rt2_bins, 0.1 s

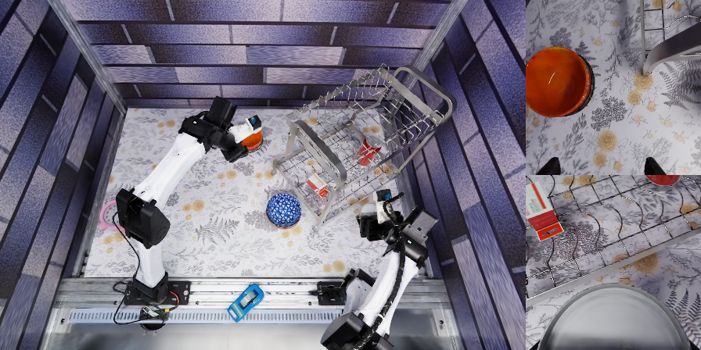R 208 -364 135, 67 12 -73, 16 -99 -1, 74. L 421 48 201, 35 -38 -86, -86 -49 -14, 60. Camera -86 -17 980, 46 -1 -89, 0 -100 1

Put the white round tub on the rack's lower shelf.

0 128 128 128 128 128 128 93 128 128 128 128 128 128 90
